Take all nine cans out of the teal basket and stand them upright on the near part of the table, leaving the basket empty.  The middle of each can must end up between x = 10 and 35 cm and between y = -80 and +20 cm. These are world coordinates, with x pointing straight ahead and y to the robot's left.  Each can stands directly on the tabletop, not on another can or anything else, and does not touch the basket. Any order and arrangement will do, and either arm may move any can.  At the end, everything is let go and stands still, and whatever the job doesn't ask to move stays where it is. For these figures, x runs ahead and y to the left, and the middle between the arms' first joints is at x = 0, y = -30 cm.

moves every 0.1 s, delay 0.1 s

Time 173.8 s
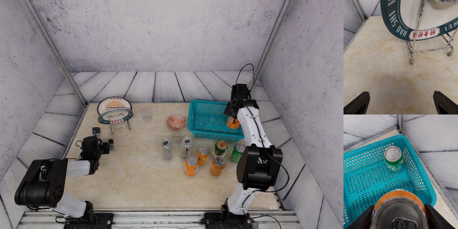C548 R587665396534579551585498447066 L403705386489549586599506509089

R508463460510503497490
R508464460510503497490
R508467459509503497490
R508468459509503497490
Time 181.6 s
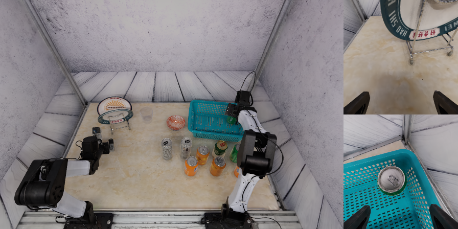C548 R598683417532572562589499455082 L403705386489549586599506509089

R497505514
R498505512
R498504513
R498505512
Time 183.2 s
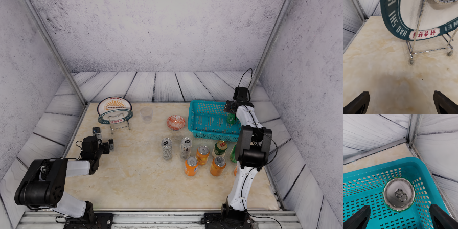C548 R598685424530573561590499457082 L403705386489549586599506509089

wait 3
R503509505
R505517509
R505517509
R506516509
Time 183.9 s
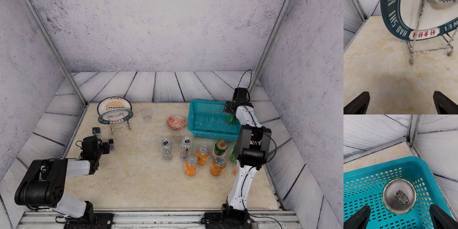C548 R598688425530574560590498457082 L403705386489549586599506509089

R506510510503500499500
R506507511504500499500
R506508510504500500500
R504505508503500500500
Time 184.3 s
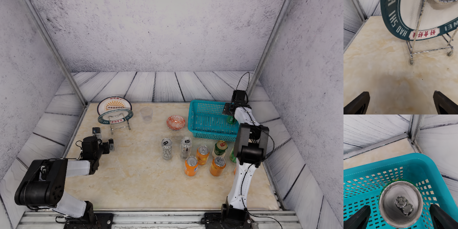C548 R599693427530574560590498457082 L403705386489549586599506509089

R504503507503500500500
R504503507503500500500
R505503508503500500500
R505505508
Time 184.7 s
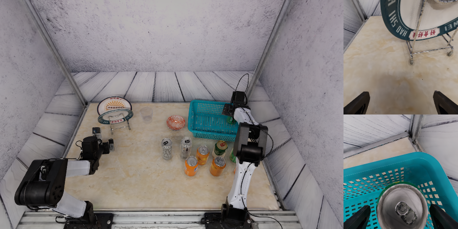C548 R599696428530574560590498457082 L403705386489549586599506509089

R505504508
R505500506503500500500
R505497505503500500500
R505495504503500500500
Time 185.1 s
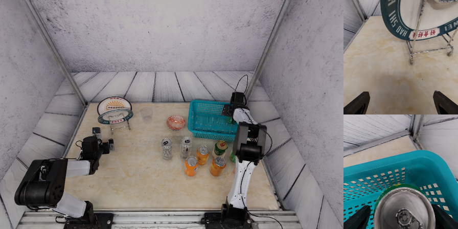C548 R599699429530574559590498457082 L403705386489549586599506509089

R505495504503500500500
R504496503503500500500
R504496503503500500500
R504497502
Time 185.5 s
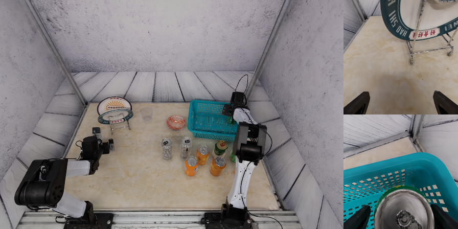C548 R599698429530574560590498457082 L403705386489549586599506509089

R502499501
hold
hold
R498502499
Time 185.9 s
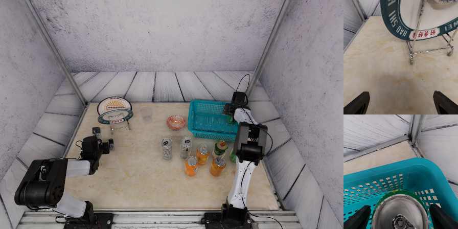C548 R601697430531572562590499457082 L403705386489549586599506509089

R499502498
R499502498
R499502498
R499502498
R499502498
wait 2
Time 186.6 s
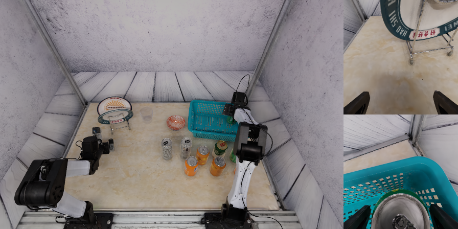C548 R600697430530573562590499457082 L403705386489549586599506509089

hold
hold
R500499500500500500460
R500499500500500500460
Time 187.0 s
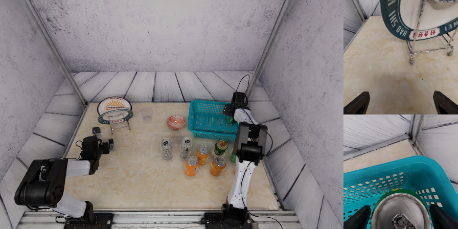C548 R601698430530573562590499457074 L403705386489549586599506509089

R499499500500500500460
R499499500500500500460
R499499500500500500460
R501486503503500500490
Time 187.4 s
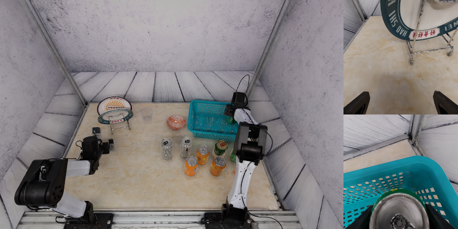C548 R601698430531573562590498457066 L403705386489549586599506509089

R502473505506500499490
R502453507509500498490
R502433509511500497490
R502413508511501498490
R503414510513501497490
R504421511515501497490
R503417507514501497490
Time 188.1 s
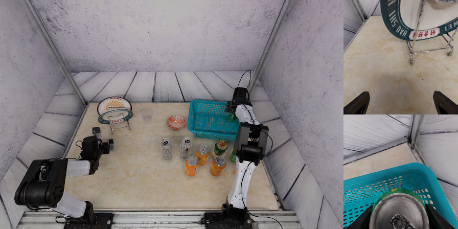C548 R601690430530574561590498457066 L403705386489549586599506509089

R502413499511502497490
R502419501512502497490
R503414495513503497490
R504429494511503497490
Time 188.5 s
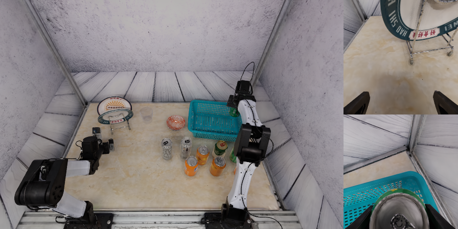C548 R601679430530573561590499457066 L403705386489549586599506509089

R504428484511503497490
R504424474512504497490
R504429478513504497490
R505436471513504496490
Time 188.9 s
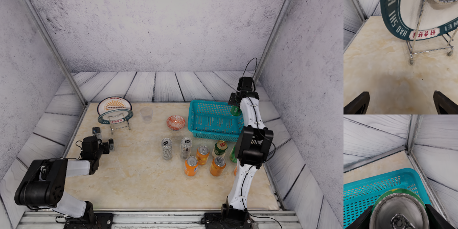C548 R599670424530574560590499457066 L403705386489549586599506509089

R507448467512505497490
R508460470510505497490
R509460470511506497490
R509459469513506496490
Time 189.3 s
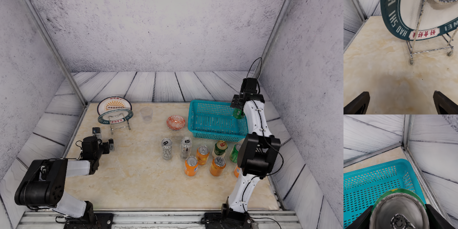C548 R598665413530574560590499456066 L403705386489549586599506509089

R508460473513506496490
R510457472514506496490
R511456472515506495490
R510461475514506495490
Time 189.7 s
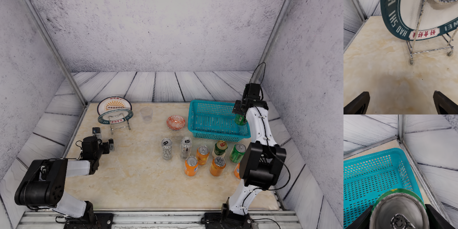C548 R598664401531575558589498454066 L403705386489549586599506509089

R509462473514506495490
R509462472514506495490
R509465476513506496490
R510464473513506496490
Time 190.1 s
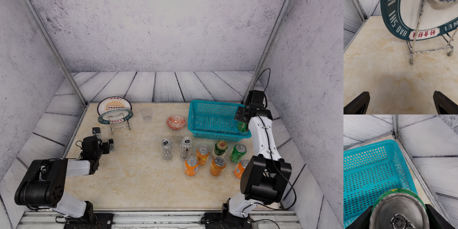C548 R598663389533575558588498452066 L403705386489549586599506509089

R509466470513506495490
R508471473512506496490
R508470471511506496490
R508470470511505496490
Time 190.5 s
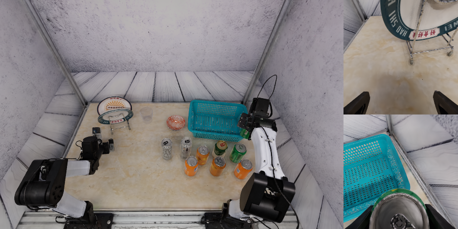C548 R598662378536573558586499449066 L403705386489549586599506509089

R508473474510505496490
R506475469509505496490
R505476468509504496490
R504478472508503496490
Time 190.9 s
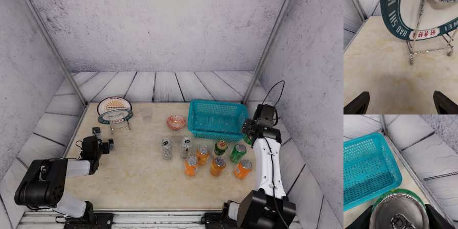C548 R599660367539572558584499445066 L403705386489549586599506509089

R504478469507503496490
R504478468507503496490
R504481473507502496490
R503482469507502496490
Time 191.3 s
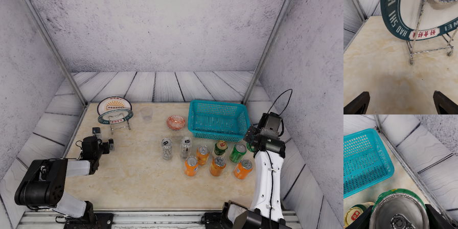C548 R599659355541571557581499442066 L403705386489549586599506509089

R503482468507502496490
R503483473506501496490
R502483470506501496490
R501485469505500496490
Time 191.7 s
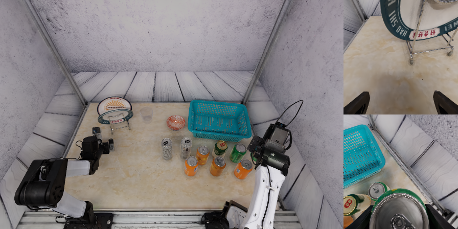C548 R600658343544570556579499439066 L403705386489549586599506509089

R501487473505500496490
R500492472504499495490
R500498472504498495490
R501499478504498495490
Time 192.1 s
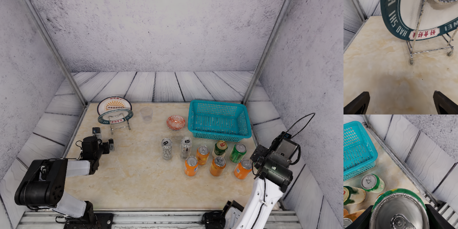C548 R600659332546570554577499436066 L403705386489549586599506509089

R500505482504497495490
R499511487505496494490
R499509492505495494490
R502513497505496493490
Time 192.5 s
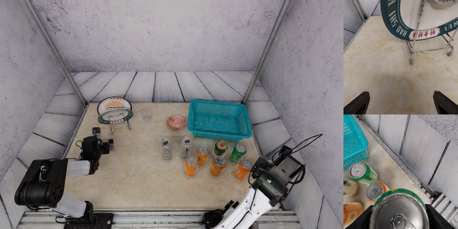C548 R599667321547572552575499433066 L403705386489549586599506509089

R504514504506495492490
R505511506507496492490
R508511507507498491490
R511510511508498489490
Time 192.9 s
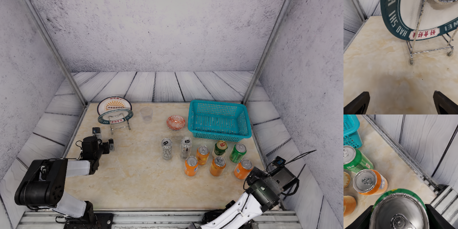C548 R597679318544574550575500434066 L403705386489549586599506509089

R512505512508498489490
R512507511507499491490
R513503511508499490490
R513503511508499490490
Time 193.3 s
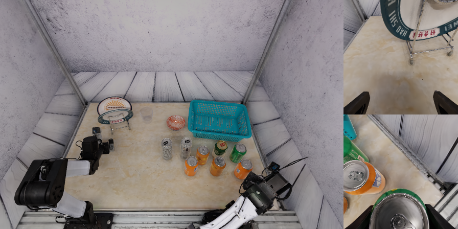C548 R597690318544575550575500434066 L403705386489549586599506509089

R511501509507499492490
R511496509506499492490
R511492510506499492490
R511490509506499492490
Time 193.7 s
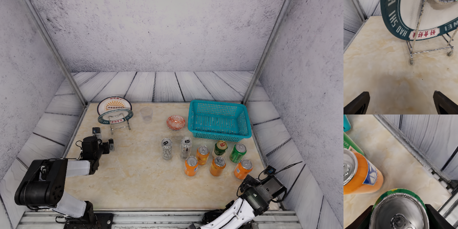C548 R596698318543576549575500434066 L403705386489549586599506509089

R511488509505499492490
R510489508505500493490
R509492507504500494490
R508495505503500495490
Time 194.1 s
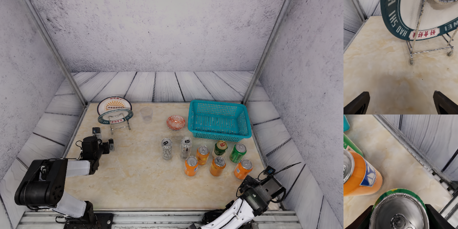C548 R597699319544575550576500434066 L403705386489549586599506509089

R507498504503500496490
R506498503502500497490
R504498503
R503498503
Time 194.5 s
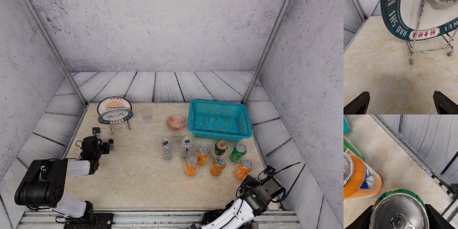C548 R598699319545573551576499435066 L403705386489549586599506509089

R502498502
R503498502
R502498502
R502498502
R502498502
R502498501
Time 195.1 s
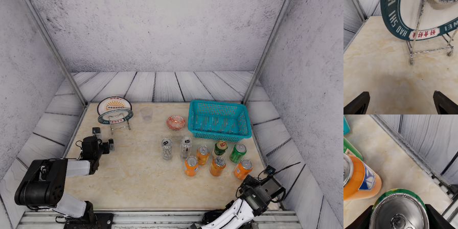C548 R598699319545573551576499435066 L403705386489549586599506509089

R501498502
R501498502
R501498501
R502498500
R501498501
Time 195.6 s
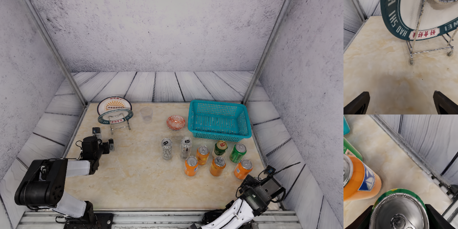C548 R598699320546572552576499435066 L403705386489549586599506509089

R501498501
R501498501
R501498500
R501498501
R501498501501500500523
R501498501501500500523
R500498501501500500520
R497501498
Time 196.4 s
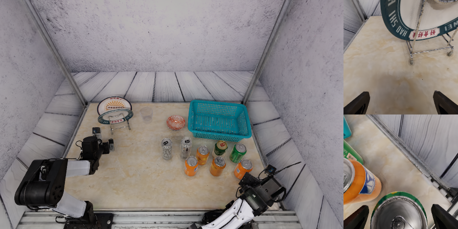C548 R599698320547570553576499435087 L403705386489549586599506509089

R493493493
R489483489
R486471485
R482467484
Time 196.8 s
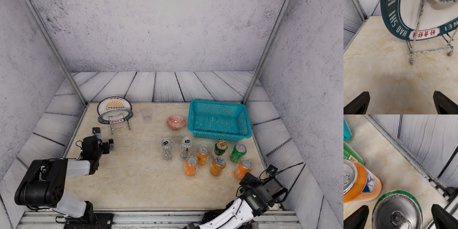C548 R599694319548570553575498434087 L403705386489549586599506509089

R479473484497499504500
R477480485497497505500
R479492490497497506500
R483501494497497506500
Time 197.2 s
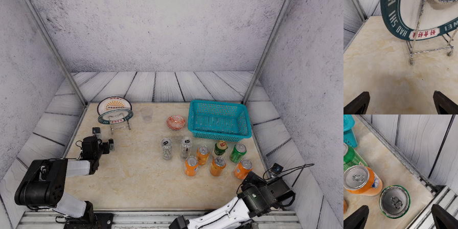C548 R597682314551568552573496432087 L403705386489549586599506509089

R485506499498496506500
R488505500499497505500
R490503500499498504500
R491503500499498503500
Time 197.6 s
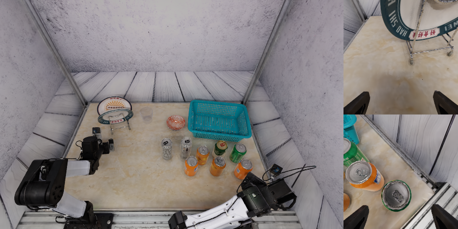C548 R595682314548570552575498434087 L403705386489549586599506509089

R494501499
R497500499
hold
hold
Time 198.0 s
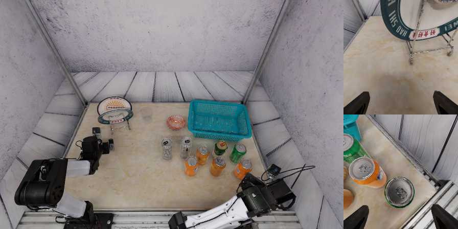C548 R593683314546572552576499434087 L403705386489549586599506509089

hold
hold
hold
hold
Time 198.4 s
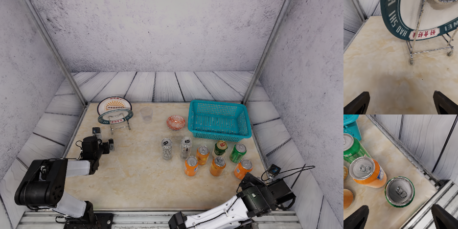C548 R593683314546572552576499434087 L403705386489549586599506509089

hold
hold
hold
hold
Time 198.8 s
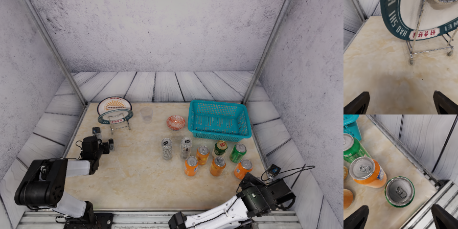C548 R593683314546572552576499434087 L403705386489549586599506509089

hold
hold
hold
hold
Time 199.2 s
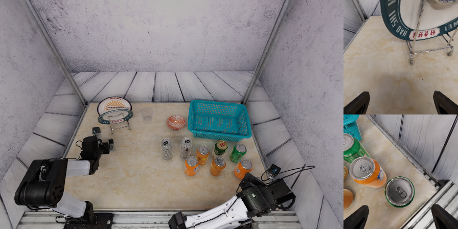C548 R593683314546572552576499434087 L403705386489549586599506509089

done
